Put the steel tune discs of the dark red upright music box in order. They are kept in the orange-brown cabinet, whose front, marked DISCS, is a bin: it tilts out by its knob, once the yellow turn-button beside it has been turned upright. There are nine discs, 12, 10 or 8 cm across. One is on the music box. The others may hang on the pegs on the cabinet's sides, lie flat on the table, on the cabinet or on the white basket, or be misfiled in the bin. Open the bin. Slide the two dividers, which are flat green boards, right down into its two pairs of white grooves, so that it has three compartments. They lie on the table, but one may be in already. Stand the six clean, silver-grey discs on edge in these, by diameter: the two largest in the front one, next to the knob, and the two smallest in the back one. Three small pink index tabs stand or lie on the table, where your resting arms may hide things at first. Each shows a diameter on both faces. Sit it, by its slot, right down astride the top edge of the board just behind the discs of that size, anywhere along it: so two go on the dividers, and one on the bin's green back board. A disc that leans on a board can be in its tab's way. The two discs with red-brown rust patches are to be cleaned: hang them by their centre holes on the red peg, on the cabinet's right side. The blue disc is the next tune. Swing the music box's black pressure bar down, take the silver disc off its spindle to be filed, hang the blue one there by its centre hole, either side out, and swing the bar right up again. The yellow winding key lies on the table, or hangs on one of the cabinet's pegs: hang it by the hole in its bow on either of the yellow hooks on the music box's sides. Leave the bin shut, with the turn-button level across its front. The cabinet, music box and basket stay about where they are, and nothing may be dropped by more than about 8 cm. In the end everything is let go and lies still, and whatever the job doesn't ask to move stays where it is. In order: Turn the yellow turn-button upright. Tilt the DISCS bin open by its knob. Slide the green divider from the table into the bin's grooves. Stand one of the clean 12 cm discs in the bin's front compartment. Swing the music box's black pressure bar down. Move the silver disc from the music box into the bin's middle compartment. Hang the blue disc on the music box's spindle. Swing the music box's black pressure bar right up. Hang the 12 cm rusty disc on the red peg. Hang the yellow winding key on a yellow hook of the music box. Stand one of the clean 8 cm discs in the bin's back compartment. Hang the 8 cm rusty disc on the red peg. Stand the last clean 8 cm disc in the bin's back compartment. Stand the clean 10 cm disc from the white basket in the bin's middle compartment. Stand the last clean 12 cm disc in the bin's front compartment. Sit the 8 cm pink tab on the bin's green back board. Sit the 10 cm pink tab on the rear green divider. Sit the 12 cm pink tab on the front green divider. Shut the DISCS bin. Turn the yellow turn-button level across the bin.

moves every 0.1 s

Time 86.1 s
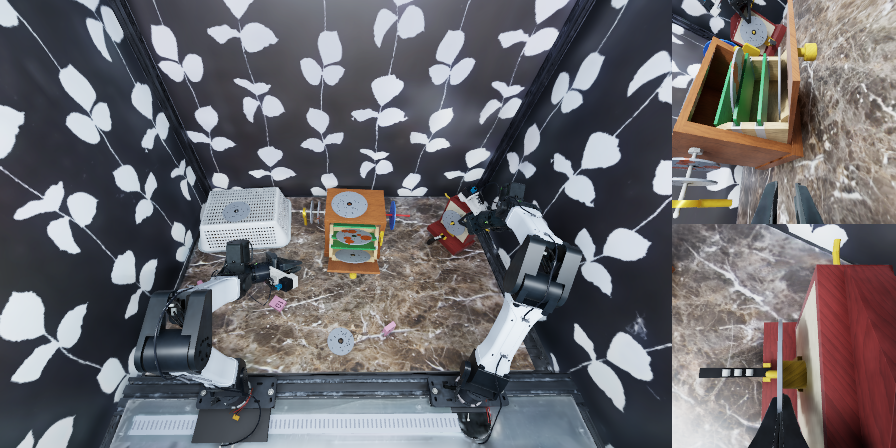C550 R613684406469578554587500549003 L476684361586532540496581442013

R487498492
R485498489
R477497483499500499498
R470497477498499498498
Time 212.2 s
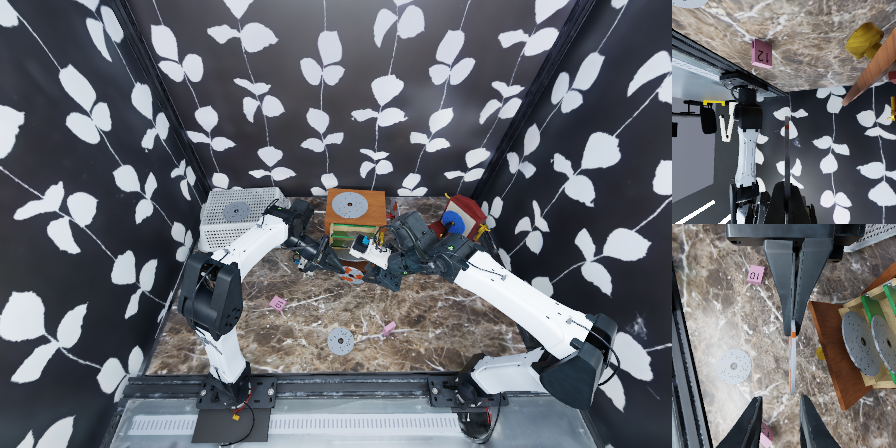C550 R521658339442579518532501595029 L508666346581551470534500594003

R485511515
R485513512
R488516509500500500500
R490520506
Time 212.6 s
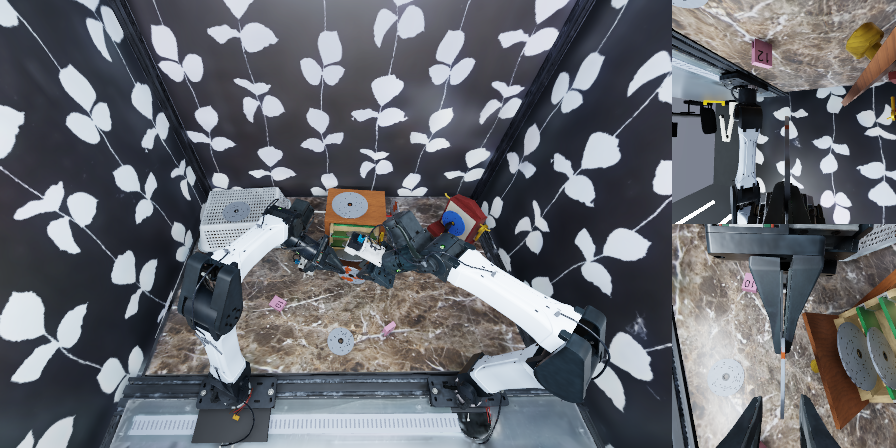C550 R518660342440578520532500595029 L508666346581551470534500594003

R492516504
R495513503
R497510504
R498510504
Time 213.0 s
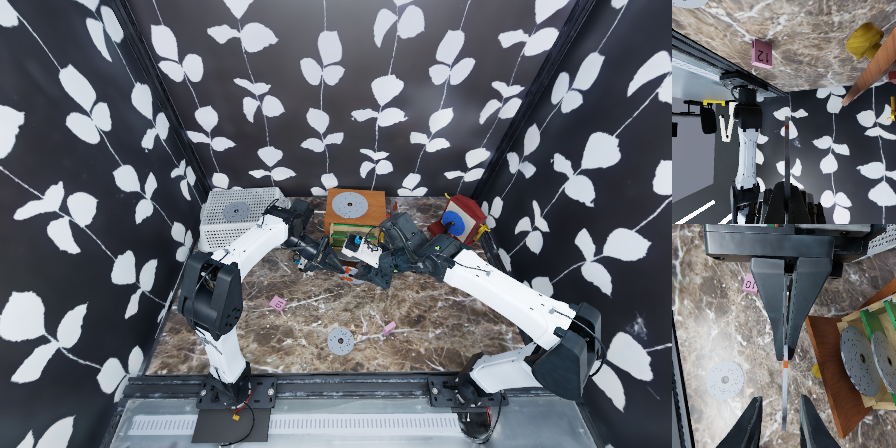C550 R517661343440577520531500595029 L508666346581551470534500594003

R499510503498502498500
R499511503498502498500
R500510502498502498500
R500507502
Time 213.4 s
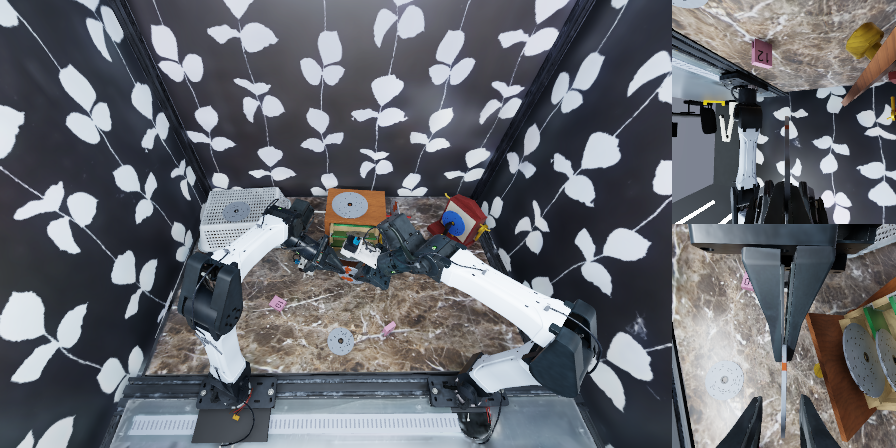C550 R516663343441579519532501595029 L508666346581551470534500594003

R500502501
hold
hold
hold
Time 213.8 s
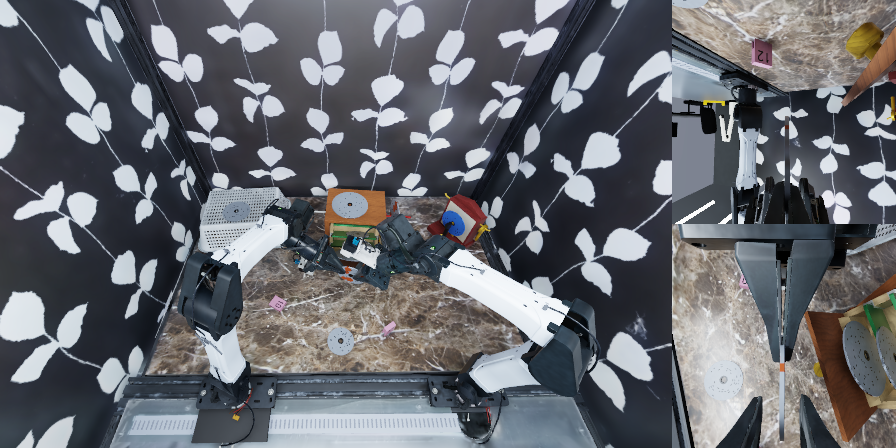C550 R516664343442579519533501595029 L508666346581551470534500594003

R500499500500500500472
R500499500500500500472
R500499500500500500488
hold
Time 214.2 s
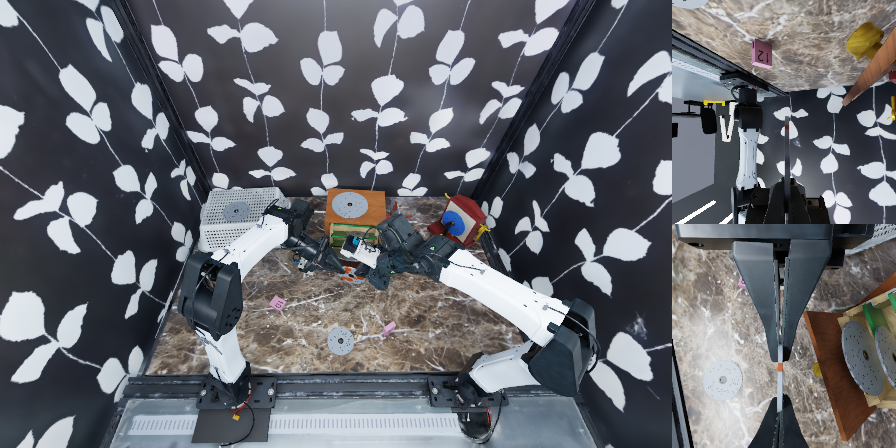C550 R516664343442579520533501594003 L508666346581551470534500594003

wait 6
L499500498500501500517
L498500495500502501517
R501500499 L489495497501503500513
R502501498499500499498 L480490501502504500500
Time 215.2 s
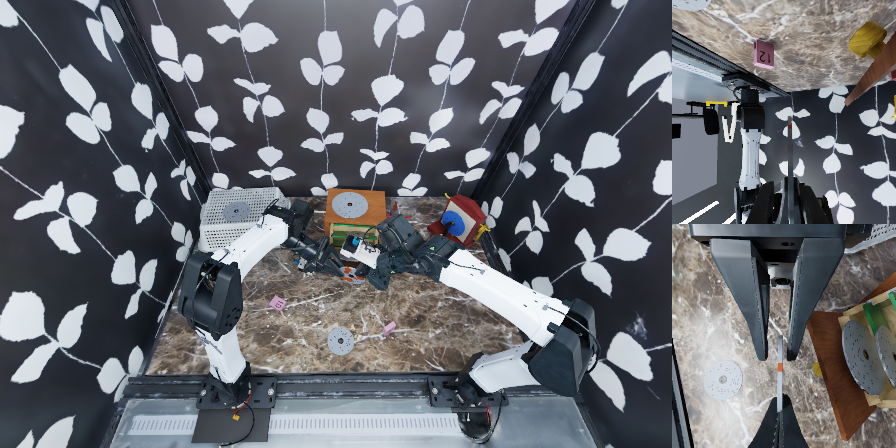C550 R517664343442579520533501594003 L508666345580551469536499593018

R516502499497504498498 L464497504502502500500
R529502500495509496498 L451507507502499500500
R549500506495517496498 L453521496498499501500
R565496510495523495498 L462530486495500502500
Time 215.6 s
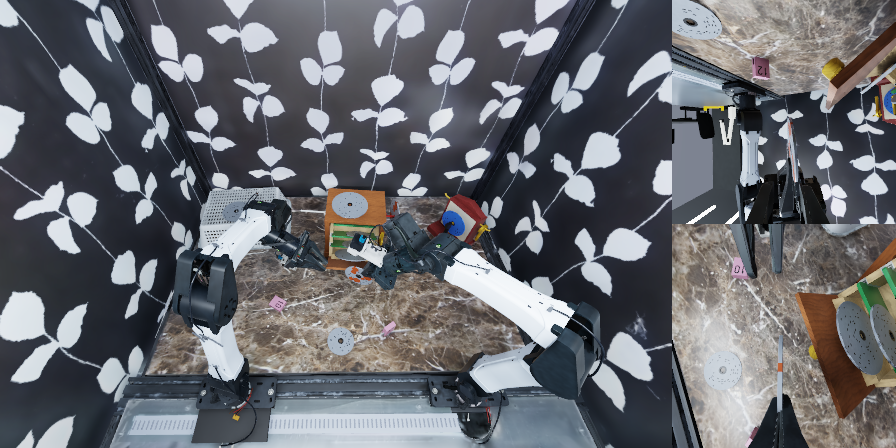C550 R524664344446582521541504591003 L494668349582551474532496595018

R572497515496528495498 L479524483495502502500
R570501518496530495498 L491512486497503501500
R565508523496533495498 L497502492
R561512527496535496499 L498500493
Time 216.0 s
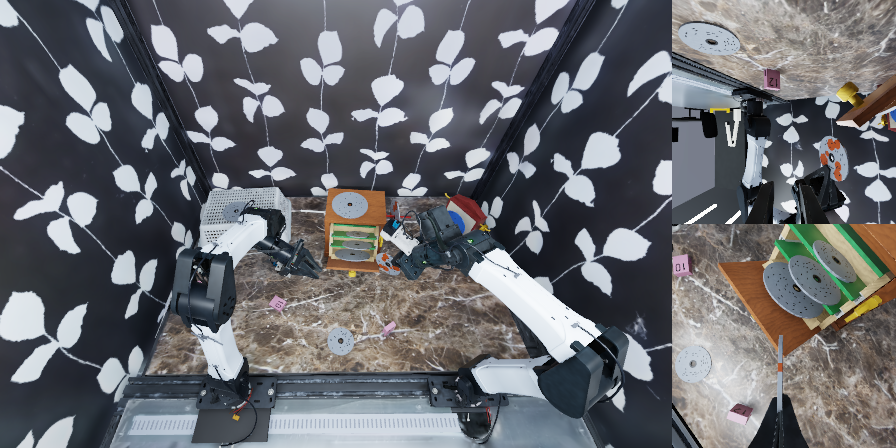C550 R544663352457584534567505574003 L491673347581551472534497594018

R559513533497538496498 L498500493497501501500
R559513539498541497499 L498500493497501501500
R554513548499541497498 L498500494497501501500
R550515555499542497498 L498501495
